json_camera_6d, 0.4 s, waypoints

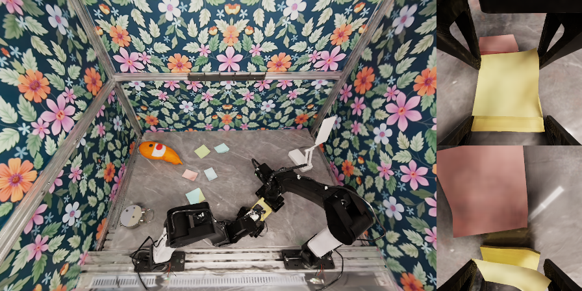R 233 278 878, 0 65 76, 65 57 -49, 75. L 182 333 867, 66 -14 73, 66 58 -48, 81. Camera 893, -1 -64 -77
{"right": {"position": [0.233, 0.278, 0.878], "rotation": [0.756, -0.498, 0.424, 0.654, 0.574, -0.492], "gripper": 0.075}, "left": {"position": [0.182, 0.333, 0.867], "rotation": [0.354, -0.805, -0.477, 0.659, 0.576, -0.483], "gripper": 0.081}}

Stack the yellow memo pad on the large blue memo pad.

{"right": {"position": [0.252, 0.250, 0.869], "rotation": [0.746, -0.513, 0.423, 0.665, 0.565, -0.488], "gripper": 0.072}, "left": {"position": [0.187, 0.330, 0.869], "rotation": [0.363, -0.797, -0.483, 0.654, 0.587, -0.477], "gripper": 0.080}}
